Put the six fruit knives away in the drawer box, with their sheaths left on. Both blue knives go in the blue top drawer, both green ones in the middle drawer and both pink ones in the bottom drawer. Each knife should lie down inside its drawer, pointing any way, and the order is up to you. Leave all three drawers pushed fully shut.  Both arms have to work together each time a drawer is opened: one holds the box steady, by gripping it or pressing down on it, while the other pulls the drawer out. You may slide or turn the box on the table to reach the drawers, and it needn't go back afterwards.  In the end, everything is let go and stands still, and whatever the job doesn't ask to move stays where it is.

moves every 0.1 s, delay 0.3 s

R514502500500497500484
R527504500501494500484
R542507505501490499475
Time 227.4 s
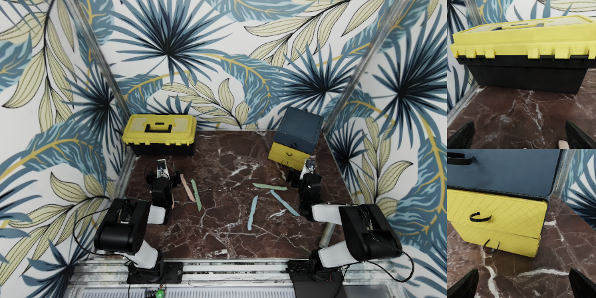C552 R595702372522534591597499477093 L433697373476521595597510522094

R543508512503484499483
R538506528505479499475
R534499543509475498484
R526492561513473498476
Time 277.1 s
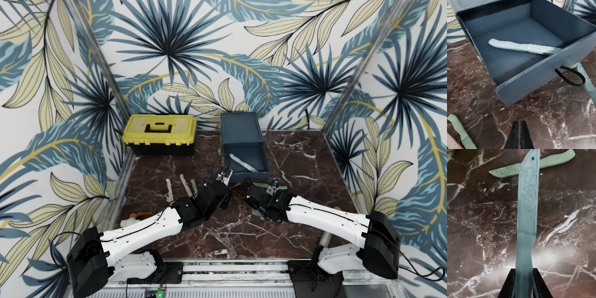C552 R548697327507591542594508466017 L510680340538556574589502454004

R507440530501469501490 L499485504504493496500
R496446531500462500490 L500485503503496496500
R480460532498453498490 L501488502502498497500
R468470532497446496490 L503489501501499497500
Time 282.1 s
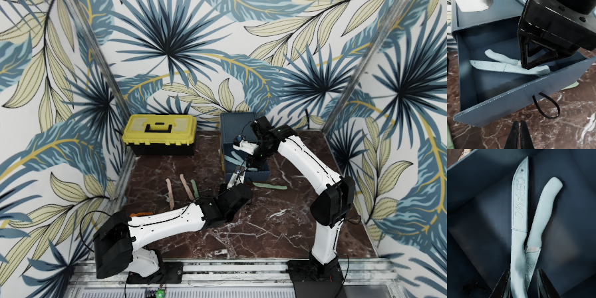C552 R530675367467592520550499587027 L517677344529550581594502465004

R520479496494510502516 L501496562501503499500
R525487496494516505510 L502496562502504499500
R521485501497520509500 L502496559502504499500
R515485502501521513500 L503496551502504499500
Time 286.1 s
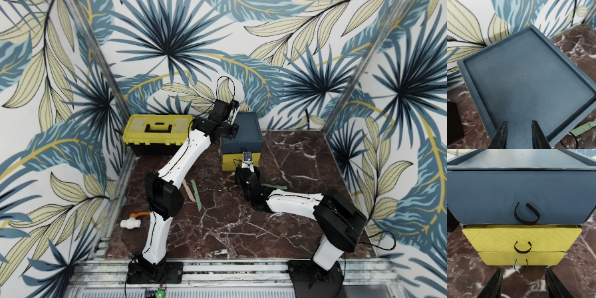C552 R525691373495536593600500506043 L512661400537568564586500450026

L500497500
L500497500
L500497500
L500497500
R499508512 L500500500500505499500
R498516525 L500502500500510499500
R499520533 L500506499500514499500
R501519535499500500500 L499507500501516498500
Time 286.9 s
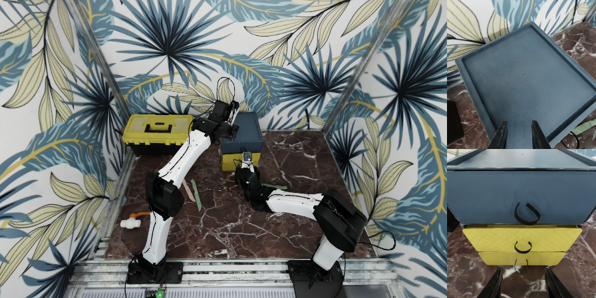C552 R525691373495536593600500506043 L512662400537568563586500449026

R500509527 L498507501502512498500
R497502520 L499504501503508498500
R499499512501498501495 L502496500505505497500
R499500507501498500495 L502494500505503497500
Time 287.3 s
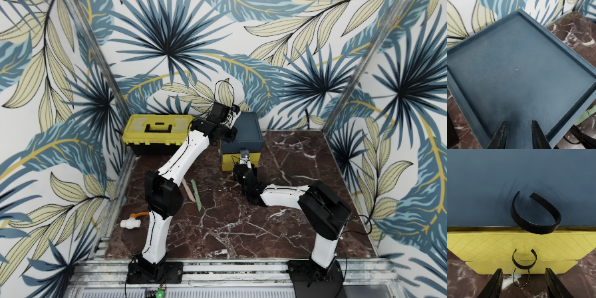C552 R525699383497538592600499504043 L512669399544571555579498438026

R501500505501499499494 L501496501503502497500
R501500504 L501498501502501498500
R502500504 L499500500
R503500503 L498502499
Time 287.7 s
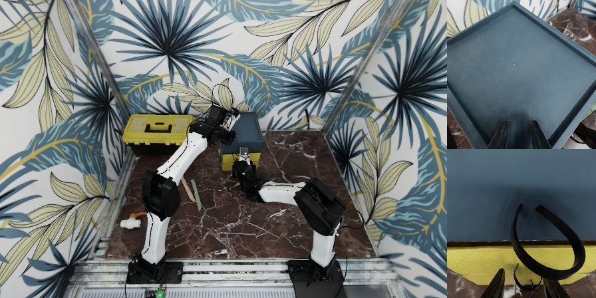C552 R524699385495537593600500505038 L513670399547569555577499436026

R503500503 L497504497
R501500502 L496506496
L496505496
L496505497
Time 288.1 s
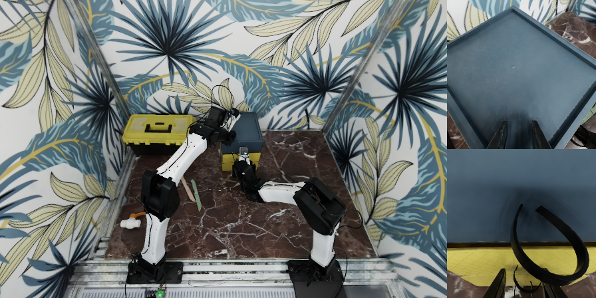C552 R524699385495537593600500505036 L513670399548567557576500435026

L496505497
L496505497
L496506497
L496505497
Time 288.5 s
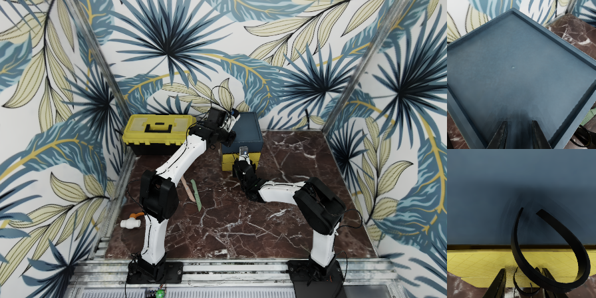C552 R524699386495536593600500506036 L513670399549566557576500435026

L496505497
L497505497
L497505498
L497505498
L498505498
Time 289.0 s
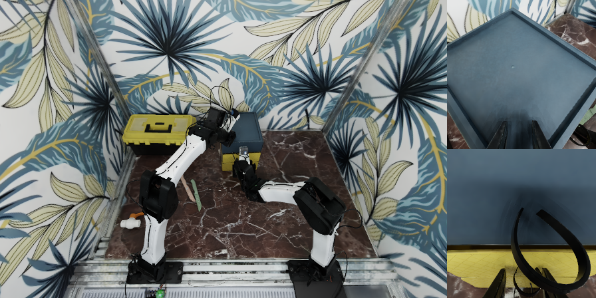C552 R524699386495536593600500506036 L513670399549566557576499435026

L498505498
L498505499
L498505499
L499505499
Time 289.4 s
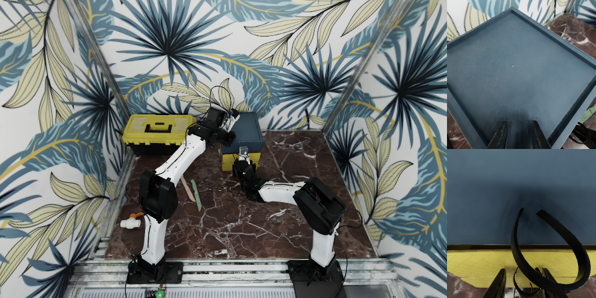C552 R524699386495536593600500506036 L513670399549566556576499435026

L499504500
L499505500
L499504500
L499504500
L499504500
L500503501
L500503500
L500503500
L500502501
L500502500
R501501500499500500494 L499506499
R501501500499500500494 L498509498
R500501500499499500492 L497512497
R500500499500500500495 L496515496
R500500499500500500492 L495517495
R500500500500500500492 L494520494497500502500
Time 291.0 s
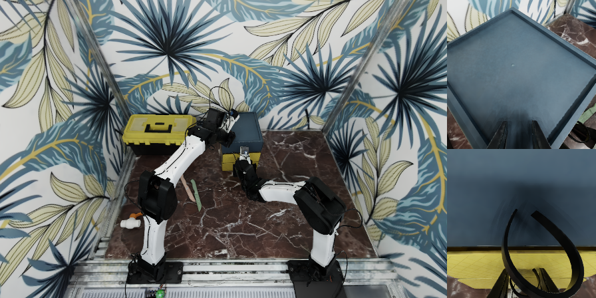C552 R524699386495536593600500505030 L512670398550565558576500435026

R500500494500500500492 L495520494496500502500
R500500487 L495520494495500503500
R502500472 L496520495494500503500
R503500458 L496520495493500504500
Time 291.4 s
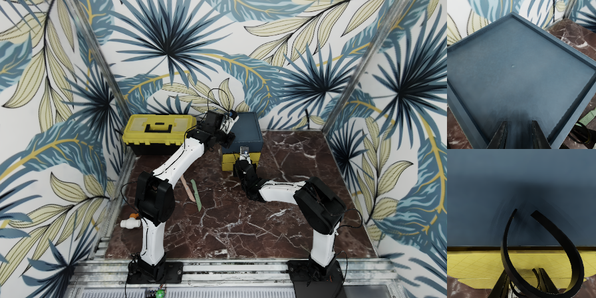C552 R524699386495536593600500505029 L512670398551562560576500435026

R504501445 L496520494493500504500
R504500440 L495520495493500504500
R504501437 L496520495494500504500
R504501436 L496520494493500504500
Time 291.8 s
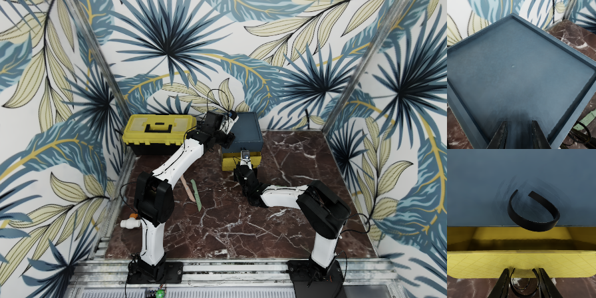C552 R525699377495536593600500505029 L512670398551561560576500435026

R504500440 L496520495493500504500
R503501445 L496520494493500504500
R503500458 L496520495494500504500
R503500468 L496520495494500504500
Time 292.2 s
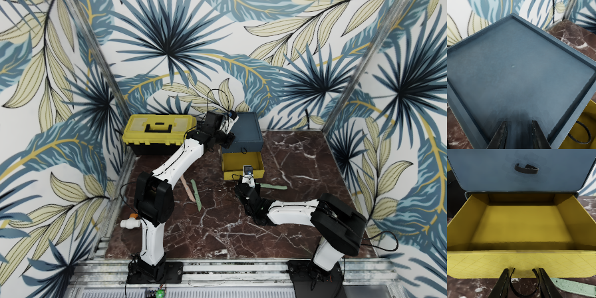C552 R526699357495535593600500505029 L512670398551561560576500435026

R503500481 L499512499494500504500
R502500488 L503504503494500503500
R502500493 L504497504494500503500
R502500494 L505491505496500502500
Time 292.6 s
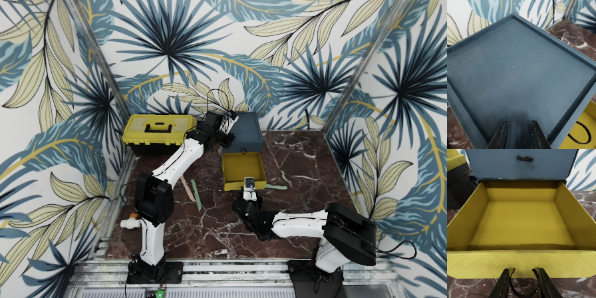C552 R526699347496535593600500505029 L512670398551562560576500435026

R502500494 L504478504
R502500494 L504466504
R502500495 L496465493500495501516
R501500497 L488465483501490502516
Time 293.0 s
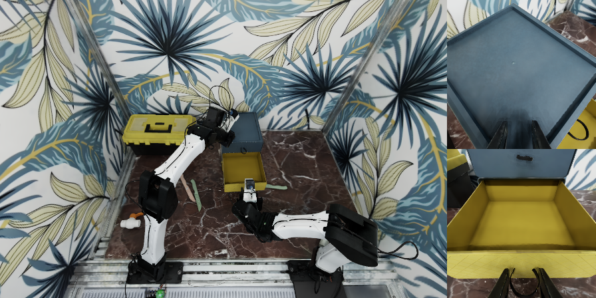C552 R526699346496535593600500505029 L512670398548569554576498435026

L477479468499482503508
L469483457498476503500
L463498446496470503500
L464510448497466502500
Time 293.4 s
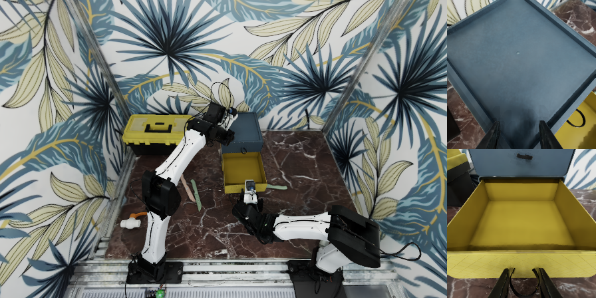C552 R527699345495536593600500505029 L507669394539576551581498441041

L465519452499463501500
L467520457502460499500
L469522461505459496500
L471524463507459495500
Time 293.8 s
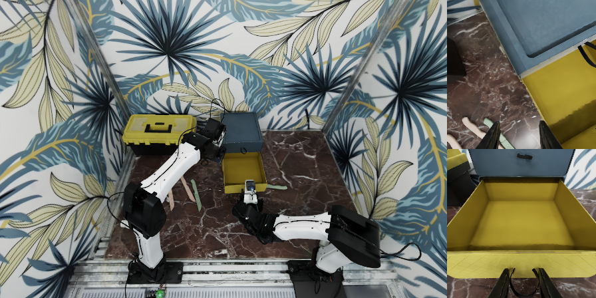C552 R527699345495536593600500505029 L492681371514588545594502466041

L475525468509461493500
L480525473511463492500
L487521481512468491500
L492517487512473491500
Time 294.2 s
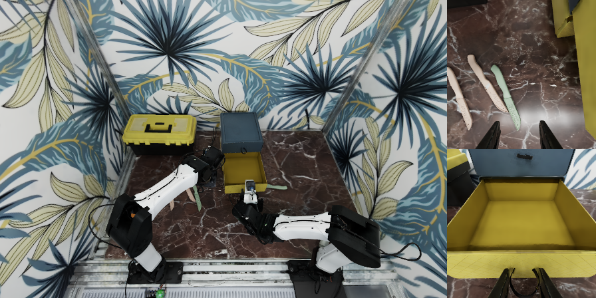C552 R527699345495536593600500505029 L478698350490593537599510502041

L502501502514481490500
L510489512515489491500
L515481520515494491500
L516480520514497492500
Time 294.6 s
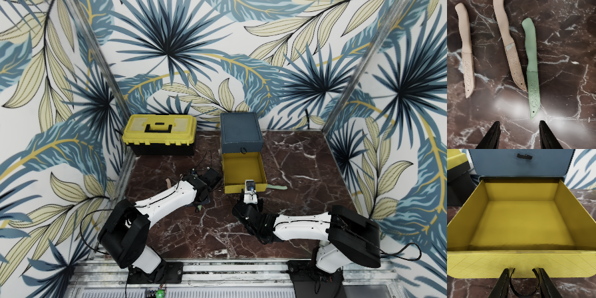C552 R527699345495536593600500505029 L469711338478593530595513529041

L514482518513499493500
L514482517512499494500
L512484515510500495500
L509489511507500496500
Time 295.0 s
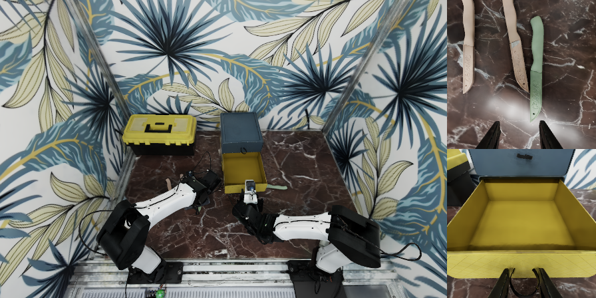C552 R527699345495536593600500505029 L470710339479592533594509534041

L506492509504500498500
L505494506503500498500
L503496503
hold
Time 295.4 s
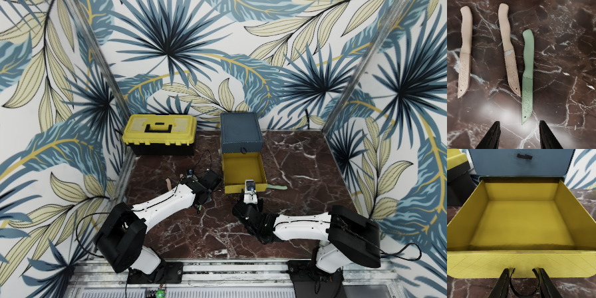C552 R527699345495536593600500505029 L472707342482590540594503534041

hold
hold
L496506511499500500492
L493511524499500500492
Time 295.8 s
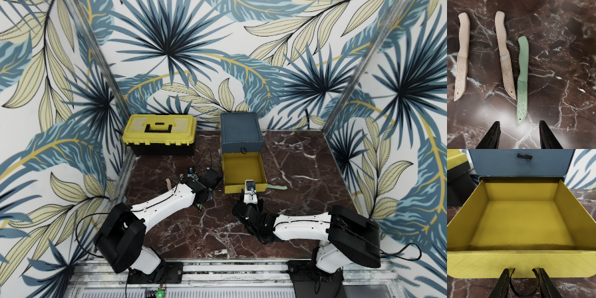C552 R527699345495536593600500505029 L473706343484589542594501535041

L490519540499501500495
L488528550498502501500
L490533551498505500500
L493533550498506499500
L497530539499506498500
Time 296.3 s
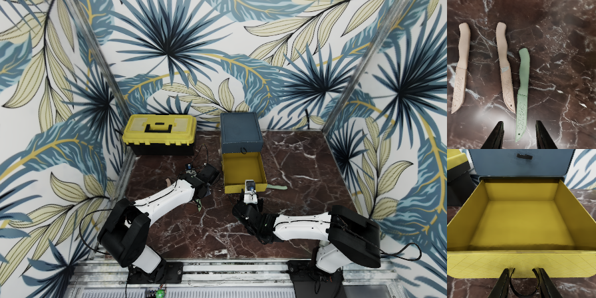C552 R527699345495536593600500505029 L469709352481589542593502538034

L499529530500506498500
L501525517499505498500
L501523511499504499500
L501522506498503499500
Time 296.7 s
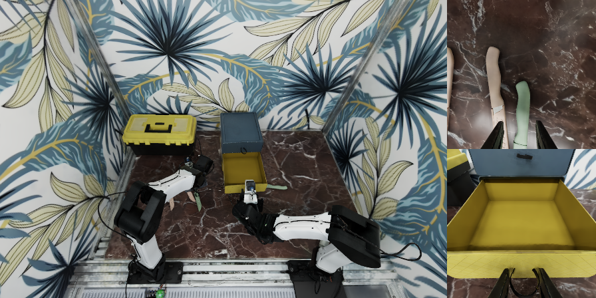C552 R527699345495536593600500505029 L466718365482589542593502536034

L500521503497503499500
L499521499497502499500
L498521497496502499500
L497522495496502500500
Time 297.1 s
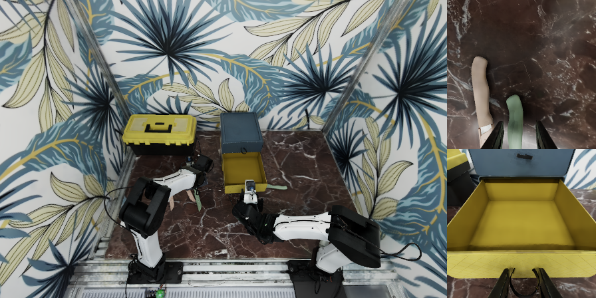C552 R527699345495536593600500505029 L467721368483588544594501534034

L497523493495502500500
L496522492495502500500
L496520492495502500500
L496519493495502500500
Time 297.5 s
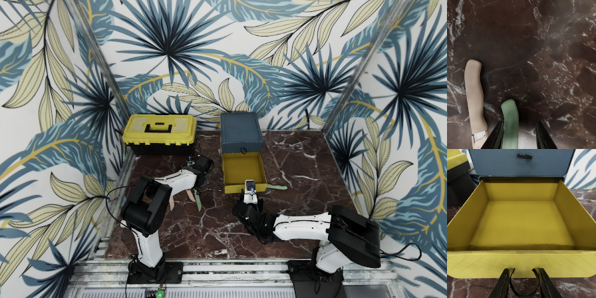C552 R527699345495536593600500505029 L467722369484588545594500534034

L496518493495502500500
L497517493495502500500
L496517493494501501500
L496515494495501501500
